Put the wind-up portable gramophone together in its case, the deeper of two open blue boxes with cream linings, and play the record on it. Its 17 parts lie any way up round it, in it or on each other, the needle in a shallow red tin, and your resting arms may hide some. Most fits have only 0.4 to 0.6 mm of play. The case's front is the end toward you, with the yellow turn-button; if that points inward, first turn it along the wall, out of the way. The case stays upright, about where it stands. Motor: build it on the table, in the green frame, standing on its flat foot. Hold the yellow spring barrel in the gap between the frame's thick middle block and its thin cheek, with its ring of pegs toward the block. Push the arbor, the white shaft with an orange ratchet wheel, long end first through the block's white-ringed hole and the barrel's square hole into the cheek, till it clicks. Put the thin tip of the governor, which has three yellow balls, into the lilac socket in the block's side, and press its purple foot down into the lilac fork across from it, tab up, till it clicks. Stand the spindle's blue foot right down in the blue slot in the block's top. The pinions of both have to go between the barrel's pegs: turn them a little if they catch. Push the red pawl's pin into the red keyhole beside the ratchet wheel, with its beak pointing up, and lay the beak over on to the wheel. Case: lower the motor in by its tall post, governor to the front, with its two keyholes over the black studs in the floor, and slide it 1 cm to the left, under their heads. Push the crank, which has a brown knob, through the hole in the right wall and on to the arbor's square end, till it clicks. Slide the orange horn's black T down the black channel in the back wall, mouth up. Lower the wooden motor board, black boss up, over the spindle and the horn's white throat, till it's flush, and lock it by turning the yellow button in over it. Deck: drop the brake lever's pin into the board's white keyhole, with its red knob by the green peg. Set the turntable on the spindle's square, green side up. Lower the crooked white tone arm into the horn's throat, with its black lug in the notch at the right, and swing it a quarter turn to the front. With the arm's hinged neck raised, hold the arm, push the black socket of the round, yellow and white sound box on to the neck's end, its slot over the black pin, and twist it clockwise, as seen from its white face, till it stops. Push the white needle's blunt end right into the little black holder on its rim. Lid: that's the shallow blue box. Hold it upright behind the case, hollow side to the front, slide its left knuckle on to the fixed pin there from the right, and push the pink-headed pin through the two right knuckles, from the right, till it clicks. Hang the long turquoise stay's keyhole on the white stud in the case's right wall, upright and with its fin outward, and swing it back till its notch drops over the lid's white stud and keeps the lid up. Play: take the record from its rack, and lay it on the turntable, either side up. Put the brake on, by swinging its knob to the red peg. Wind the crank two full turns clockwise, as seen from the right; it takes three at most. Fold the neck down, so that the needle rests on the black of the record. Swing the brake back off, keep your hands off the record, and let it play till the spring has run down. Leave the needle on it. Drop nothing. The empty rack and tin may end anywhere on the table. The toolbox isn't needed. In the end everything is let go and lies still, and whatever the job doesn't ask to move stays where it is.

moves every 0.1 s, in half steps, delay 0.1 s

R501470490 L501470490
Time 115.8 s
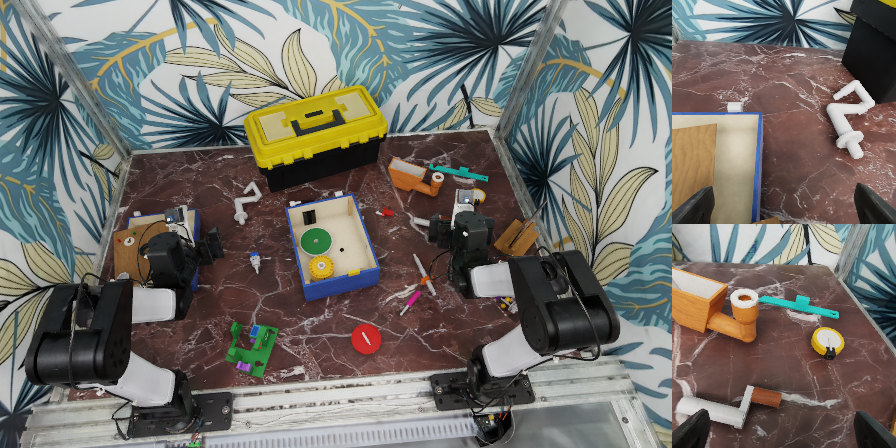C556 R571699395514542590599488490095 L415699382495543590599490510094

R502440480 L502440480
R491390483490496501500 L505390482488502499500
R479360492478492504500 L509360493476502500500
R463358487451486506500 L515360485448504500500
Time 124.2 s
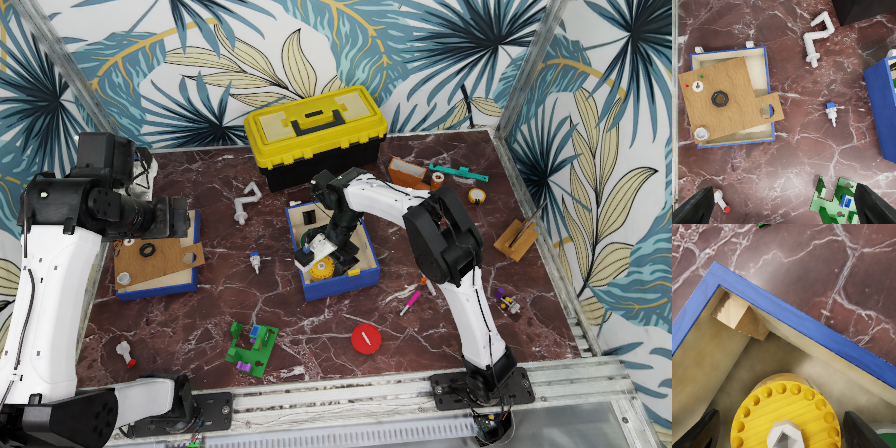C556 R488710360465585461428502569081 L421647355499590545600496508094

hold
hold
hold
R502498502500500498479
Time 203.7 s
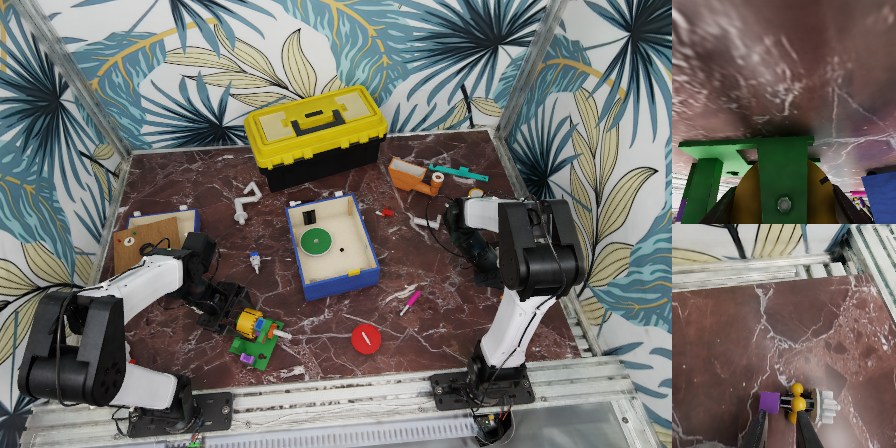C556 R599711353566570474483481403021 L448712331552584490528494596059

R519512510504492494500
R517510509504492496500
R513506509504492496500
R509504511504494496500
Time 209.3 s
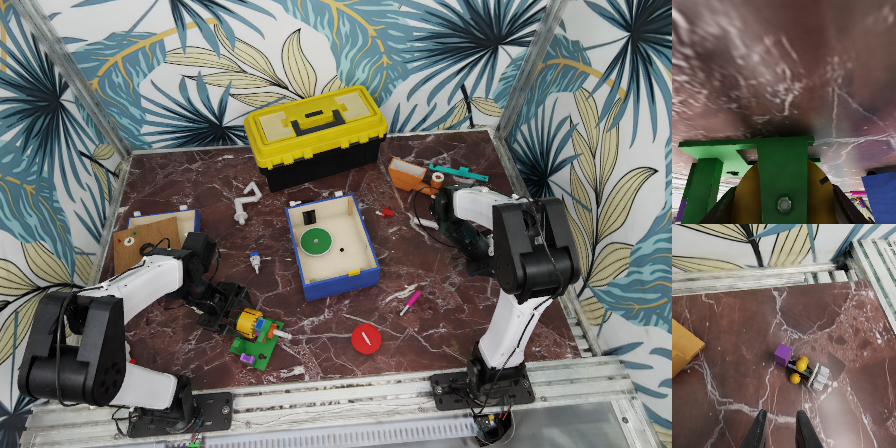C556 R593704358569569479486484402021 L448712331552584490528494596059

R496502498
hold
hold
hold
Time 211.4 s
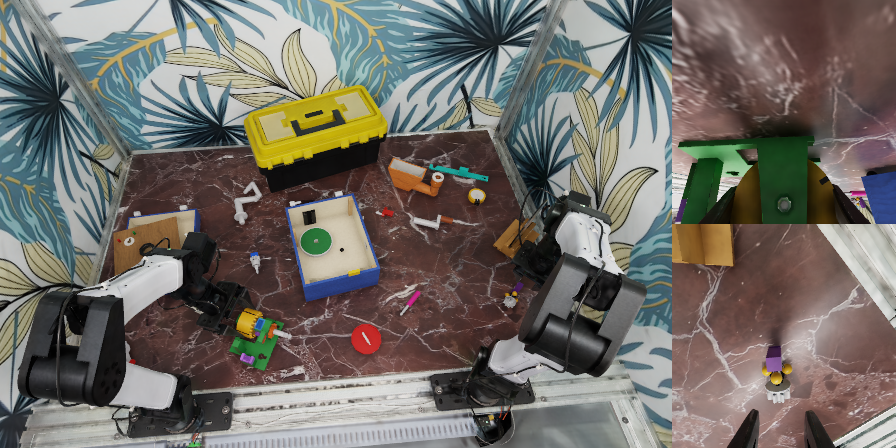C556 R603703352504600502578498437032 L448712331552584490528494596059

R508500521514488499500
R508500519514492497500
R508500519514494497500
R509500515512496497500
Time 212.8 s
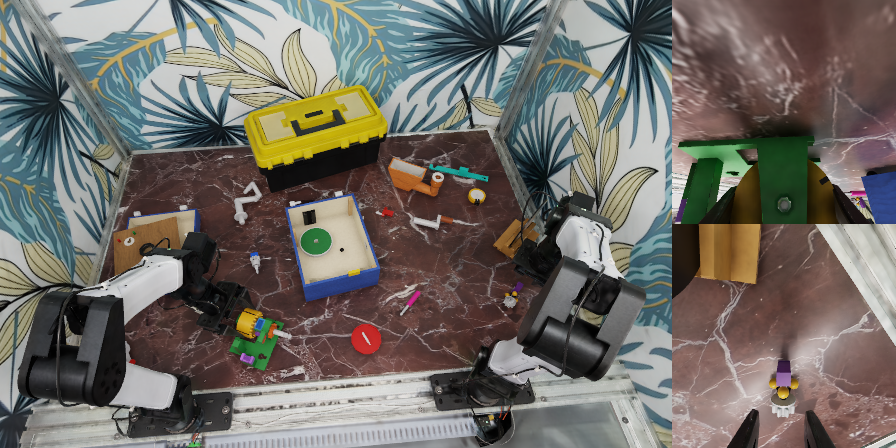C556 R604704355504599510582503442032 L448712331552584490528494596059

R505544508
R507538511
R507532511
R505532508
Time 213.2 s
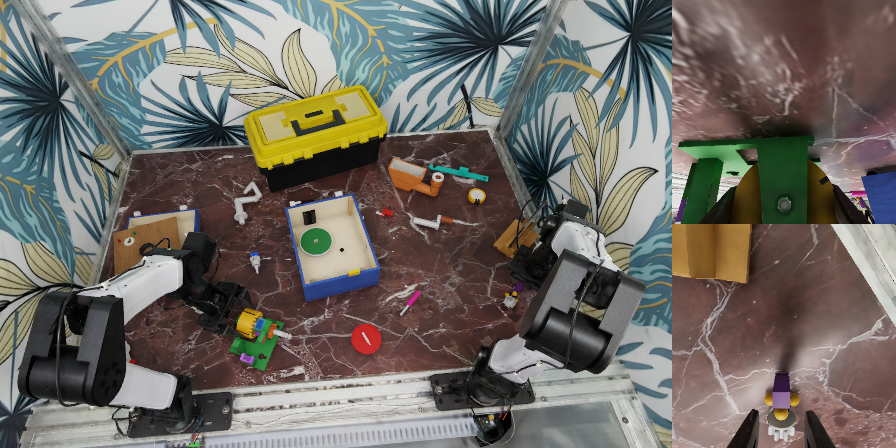C556 R604709355504599510582503442032 L448712331552584490528494596059

R503532506
R504530504
R504528504
R504528504
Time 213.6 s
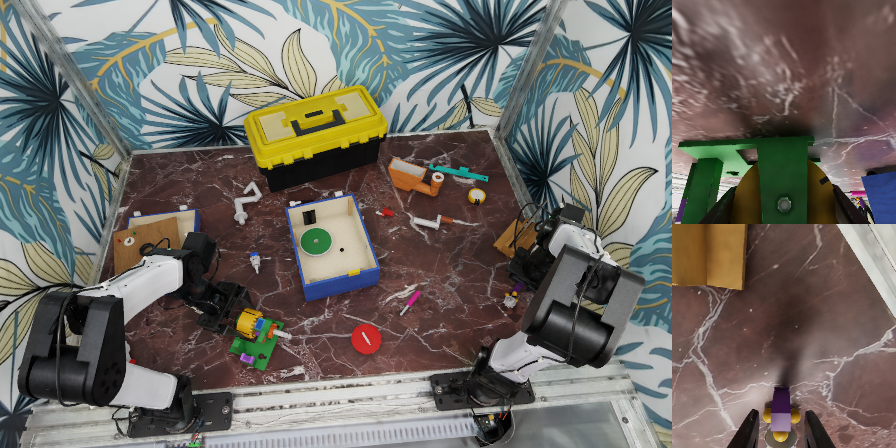C556 R605713356504599510582503442032 L448712331552584490528494596059

R502524504
R502518502
R502514500
R500512500
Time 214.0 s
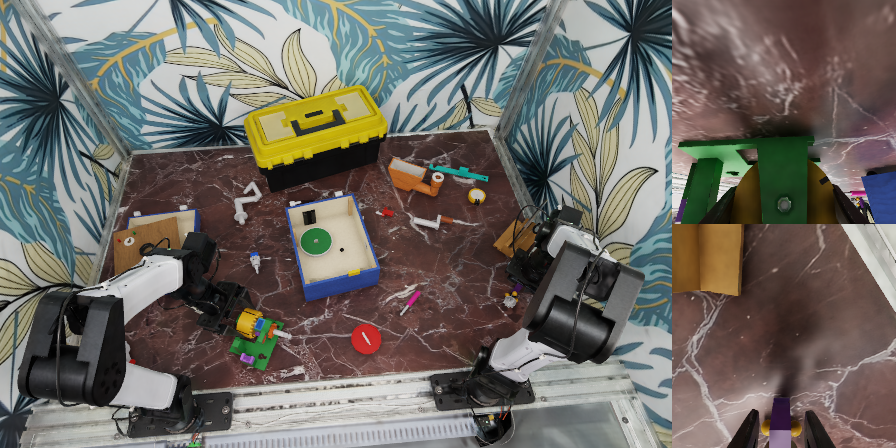C556 R605715356504599511582503442032 L448712331552584490528494596059

R500512498
R498512498
R498510498
R500506498
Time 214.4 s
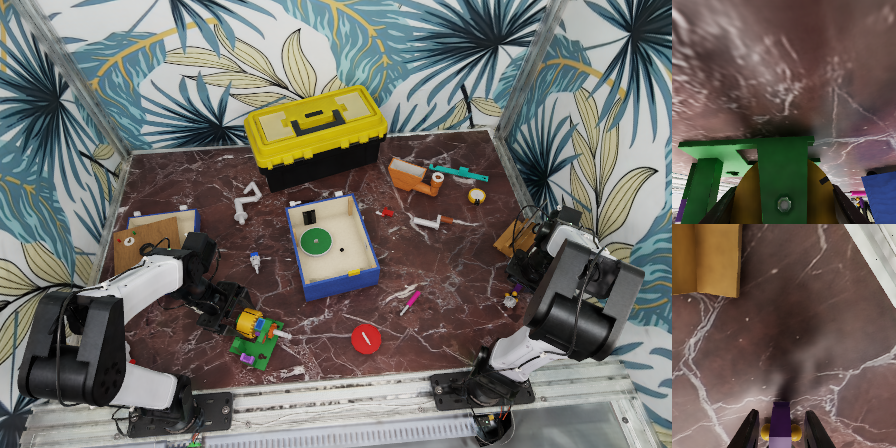C556 R605716356504599510582503442032 L448712331552584490528494596059

hold
hold
hold
R498500500500502500480
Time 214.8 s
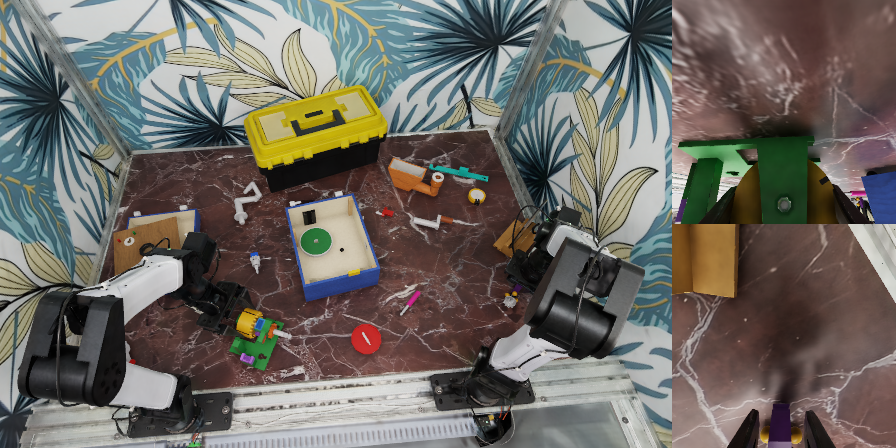C556 R605716356504600509581503442032 L448712331552584490528494596059

R498500500500502500480
R498500500500500500490
hold
hold
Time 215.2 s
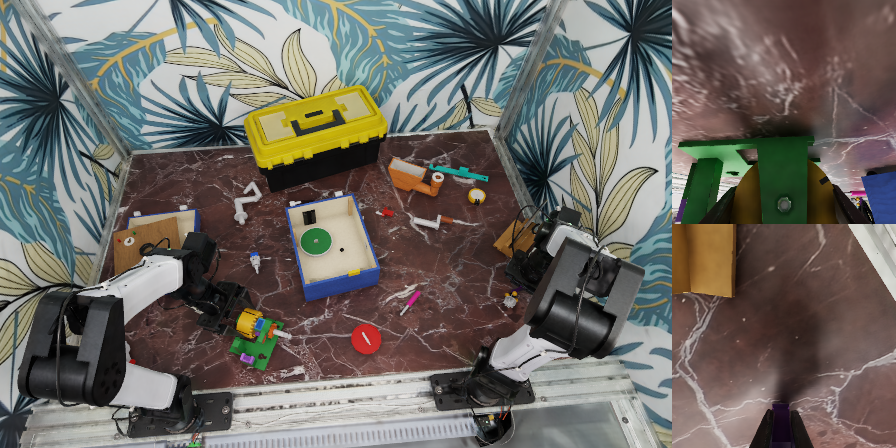C556 R605716356503600509581503441012 L448712331552584490528494596059

hold
R500500500500500500488
R500500500500500500488
R500500500500500500490
R500500500500500500490
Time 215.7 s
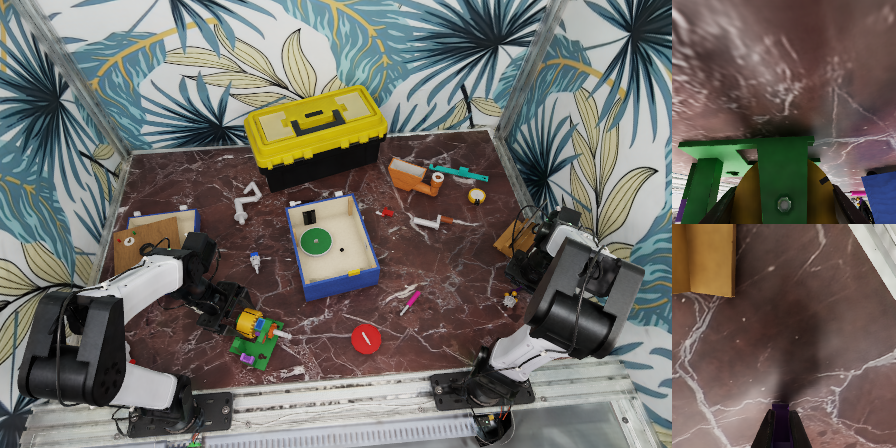C556 R605716356503600509581503441011 L448712331552584490528494596059

R500500500500500500490
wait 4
R500482500
R500462500
R487442485504476494490
R474424476511452489490
R465432465513428483490
R452458452507414483490
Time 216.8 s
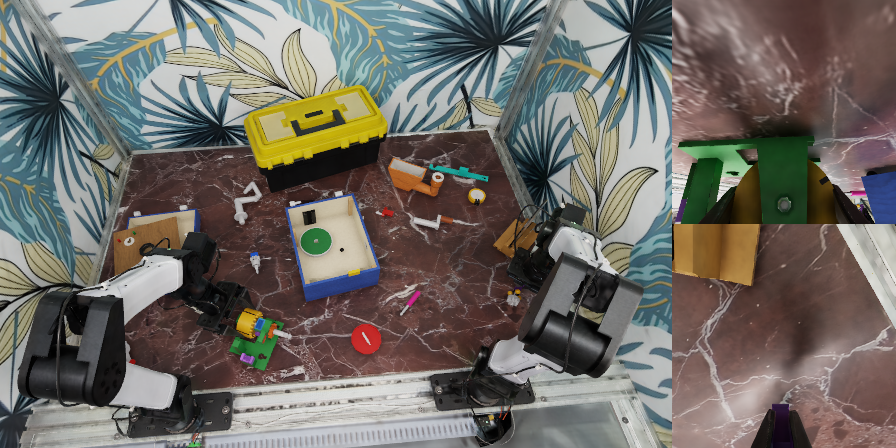C556 R604709355506599515587502450011 L448712331552584490528494596059

R453490456497406484490
R462502469491402485490
R476508496485400489490
R487512511481400492490
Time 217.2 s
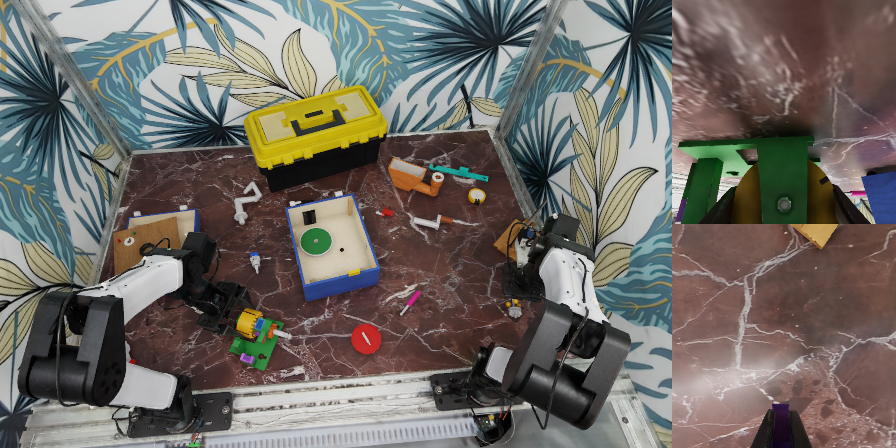C556 R597706349507598518599495490011 L448712331552584490528494596059

R494522528476400498490
R500522542476402502490
R502516544482416502490
R501512536488432503490
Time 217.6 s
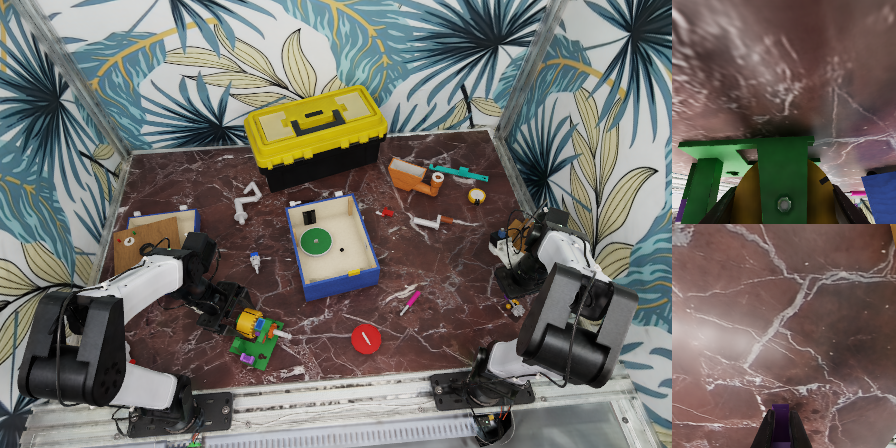C556 R595712351499600505593499535011 L448712331552584490528494596059

R500500522496456502490
R501494514500472502490
R501490510502484500490
R499490510502490500490
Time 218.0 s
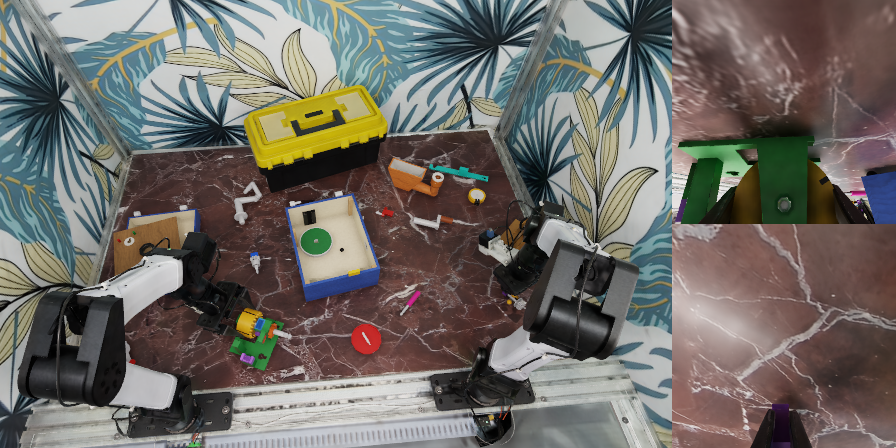C556 R595714354497600501584502554011 L448712331552584490528494596059

R499490510502492500490
R499490510502494500490
R499492508
R496496502
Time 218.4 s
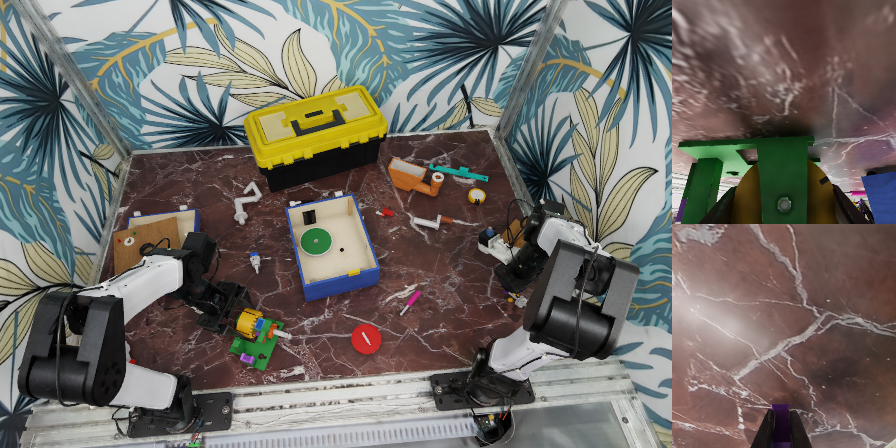C556 R595713355498600502583500556011 L448712331552584490528494596059

R496498498
R496500496
R496500498
hold
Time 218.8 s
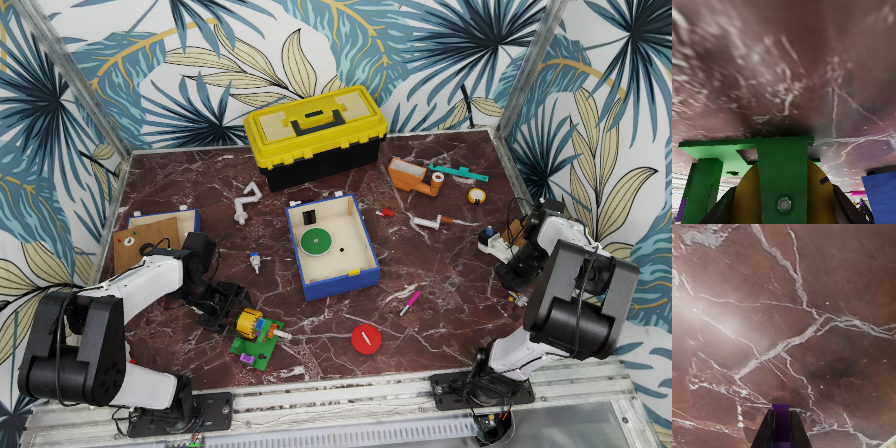C556 R595713355498600502582501557011 L448712331552584490528494596059

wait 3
R500506500
R500512502
R500516502502500500490
R502520502
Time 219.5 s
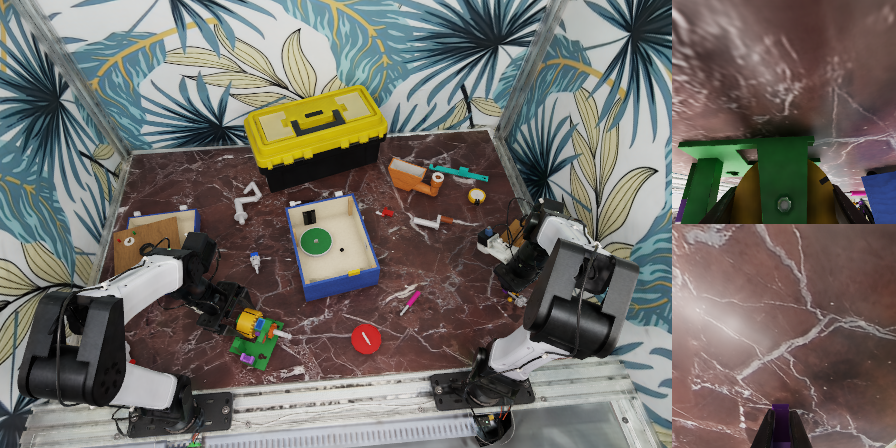C556 R595714355497600501582502557011 L448712331552584490528494596059

R502520502506500499490
R500524498
R498524496
R500524498
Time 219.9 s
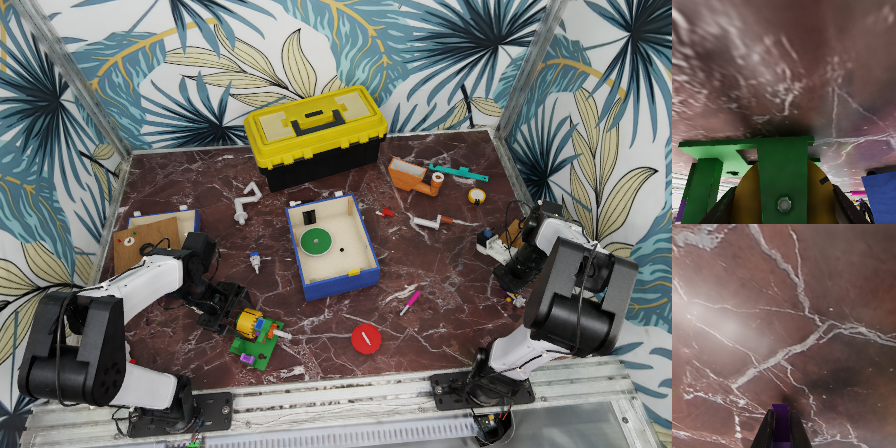C556 R595715355498600502582501557011 L448712331552584490528494596059

R500524498
R500520498
R500500500
R500500500
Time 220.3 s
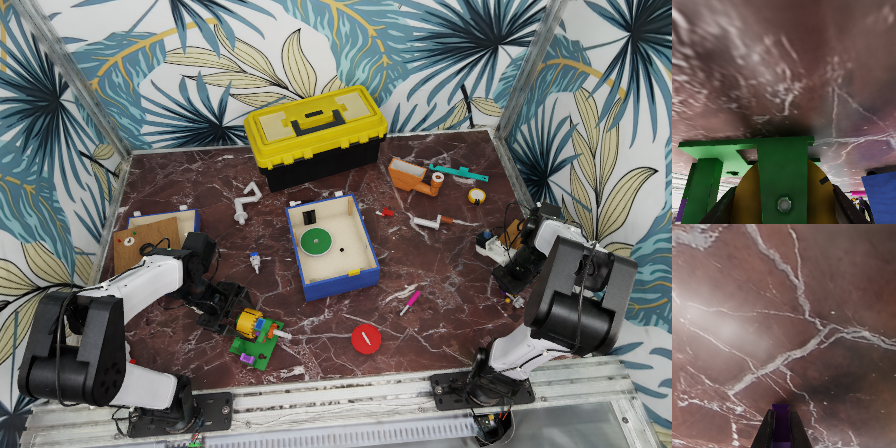C556 R595717355498600503582500557011 L448712331552584490528494596059

hold
hold
R502500502500500500514
R502500502500500500509
R502500502500500500507
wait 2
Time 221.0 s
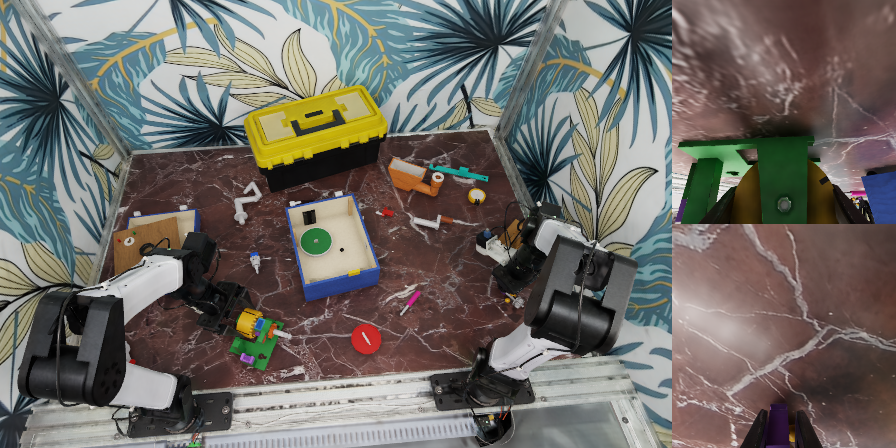C556 R595717356498600503582500557020 L448712331552584490528494596059

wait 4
R491494511
R484486521
R471468530500512494500
R464456527497526490500
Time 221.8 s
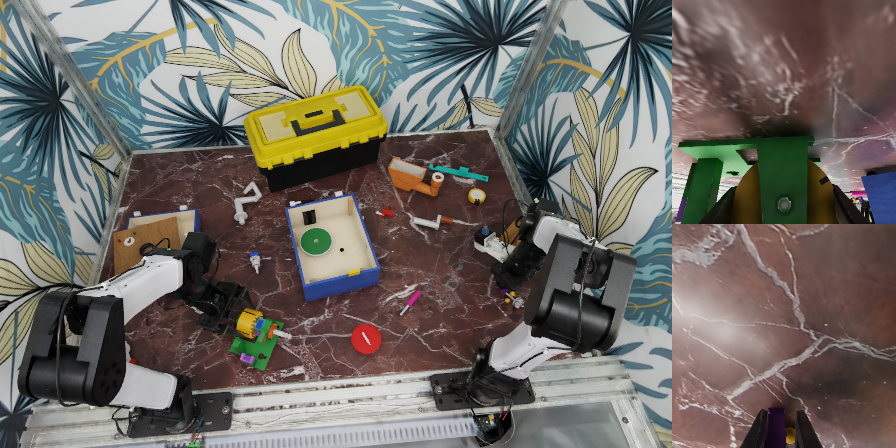C556 R594715358498600504581499559020 L448712331552584490528494596059

R470454503496548480500
R482458480497568470500
R495468461501582464500
R503476458507588458500
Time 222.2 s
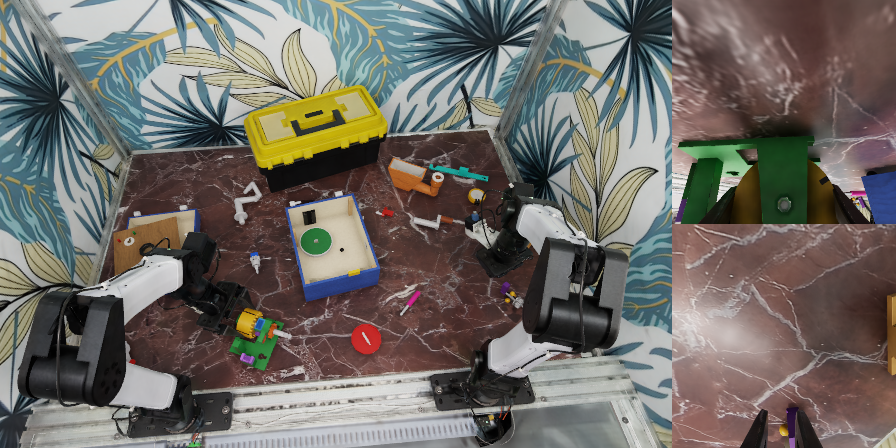C556 R587709362506600503589493545020 L448712331552584490528494596059

R509486459518588457512
R513492459522588456512
R517488465532586454507
R520482476542586455500
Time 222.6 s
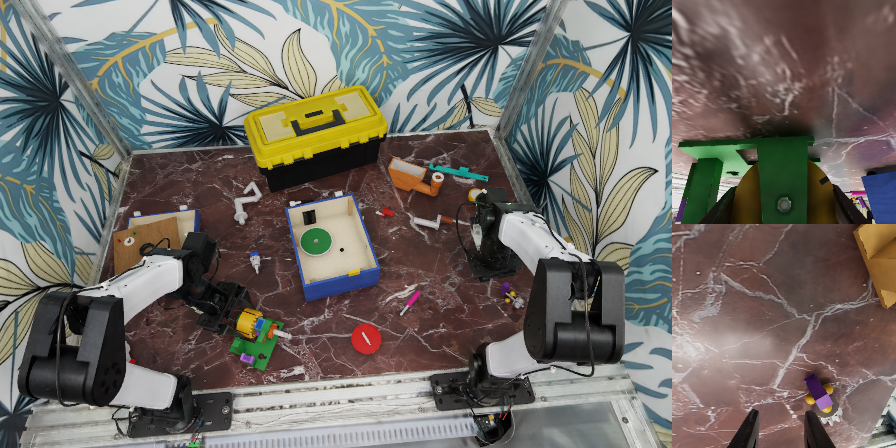C556 R585708358525597502596475510032 L448712331552584490528494596059

R522478480552582458500
R523476486560580459500
R525476490567576461500
R525476494571572464500
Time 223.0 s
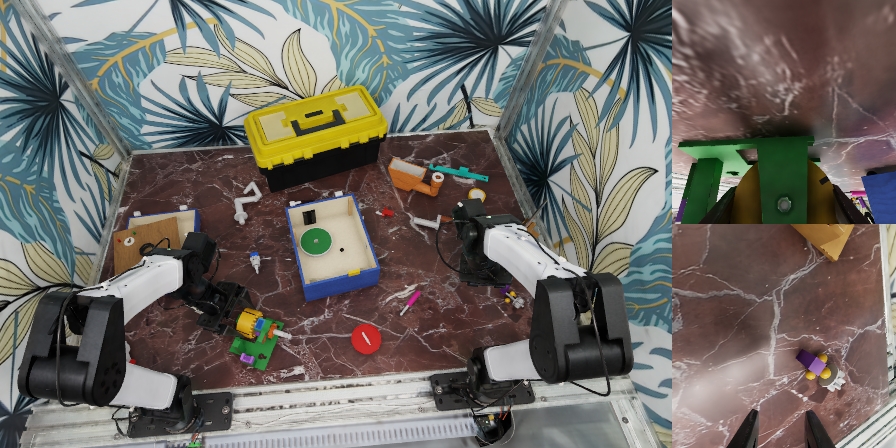C556 R585706354543590508588461472032 L448712331552584490528494596059

R524486500579568468500
R522492504585564471500
R522498506576554476500
R521494510568544482500
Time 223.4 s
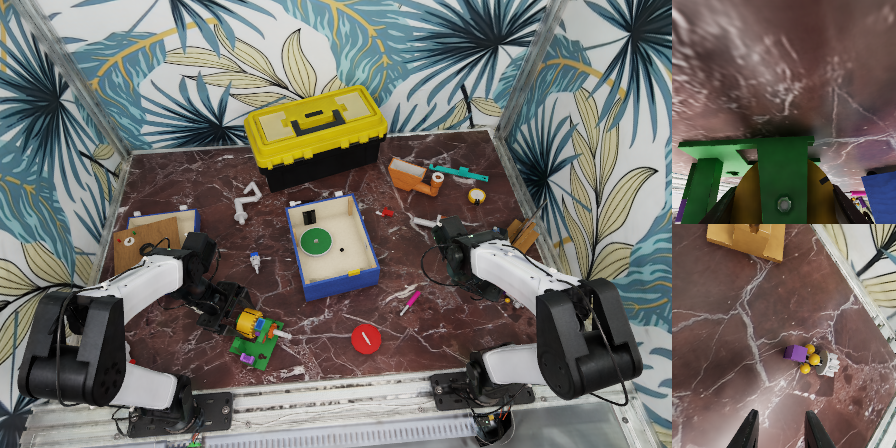C556 R586706352558579519570463439032 L448712331552584490528494596059

R521488514551530486500
R519486514535520489500
R517484509525512490500
R516486505517508489500
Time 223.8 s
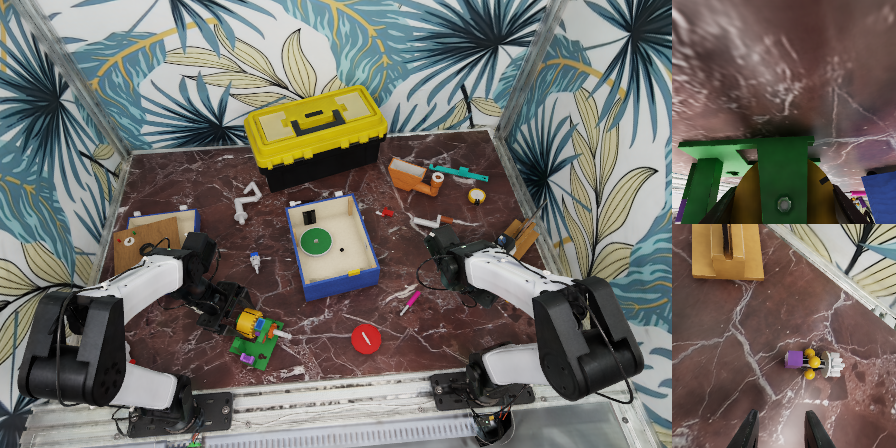C556 R587707353563574525560474425032 L448712331552584490528494596059

R516488503515506489500
R516488503513504489500
R514490501511502491500
R508490503507502493500
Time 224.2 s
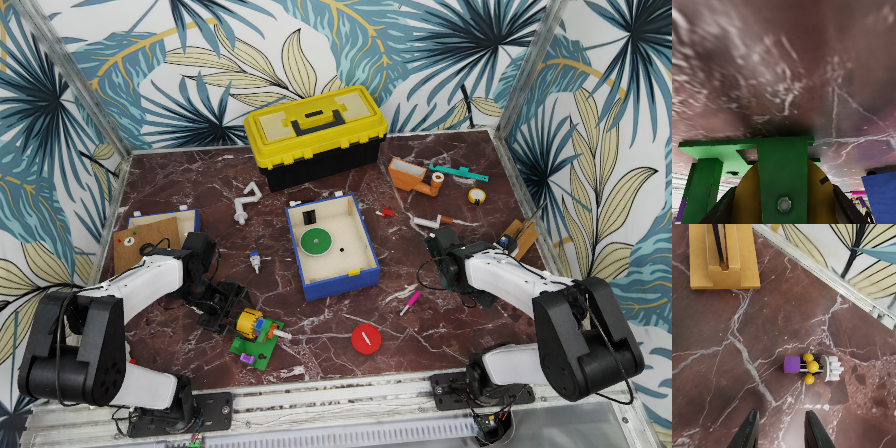C556 R588706353565571526558476422032 L448712331552584490528494596059

R504492502504500494500
R502496502
hold
hold
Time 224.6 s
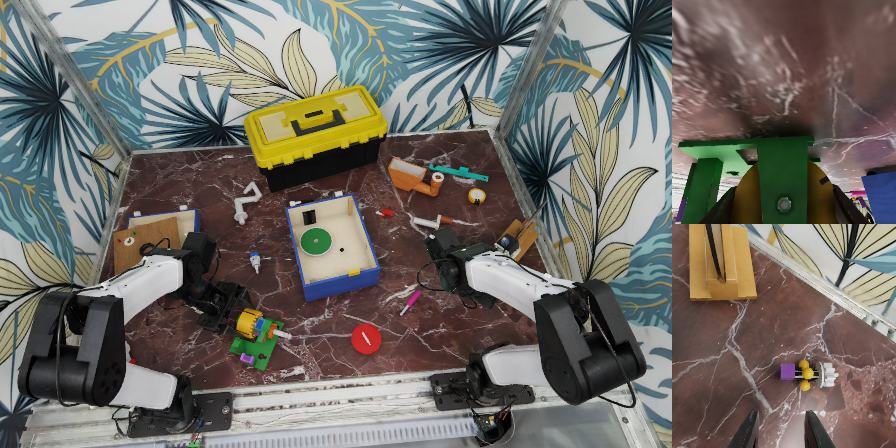C556 R589705353567568528557477421032 L448712331552584490528494596059

hold
hold
R516516503498500502500
R528528506
R536536507500500504500
